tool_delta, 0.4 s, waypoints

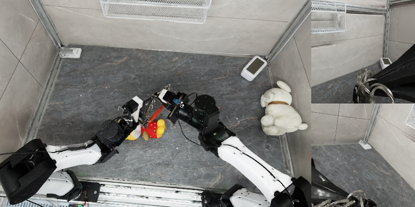R 22 648 352, -79 17 58, 53 -27 80, 2. L -11 668 353, 66 -14 74, 75 3 -66, 2. Camera 924, 1 89 46, 100 -1 0

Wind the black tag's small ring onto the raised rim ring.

R501497497504502464498 L501499500498500500498
